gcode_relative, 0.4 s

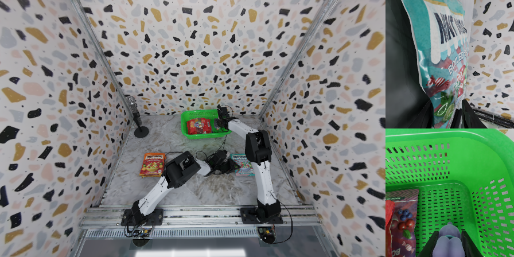R 605 -166 66, 66 -2 -75, -3 -100 0, 26. L 251 -238 24, 2 -93 -37, 1 -37 93, 35. Camera -57 64 791, 64 -2 -77, -1 -100 2

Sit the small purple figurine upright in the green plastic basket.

T1 G91 G1 X0.4 Y0.1 Z0.0 A0.0 B0.0 C0.0 S20.4
T2 G91 G1 X-3.0 Y29.9 Z12.2 A0.3 B0.0 C0.6 S42.5
